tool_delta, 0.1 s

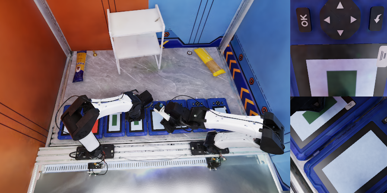R 93 812 306, -49 84 23, 58 12 81, 0. L -53 869 351, 0 100 7, 100 -1 4, 10. Camera 912, 0 87 50, 100 0 0

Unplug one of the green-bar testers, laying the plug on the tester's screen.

R502501500491499528500 L504500503501503499516
